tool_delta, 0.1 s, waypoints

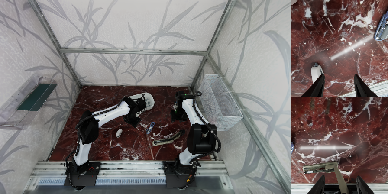R 239 765 407, 0 100 -2, 100 0 0, 50. L -74 800 392, -3 100 -1, 85 2 -53, 49. Camera 901, 2 78 63, 100 -3 0

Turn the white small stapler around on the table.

R499500500500501500501 L472478500500495499501
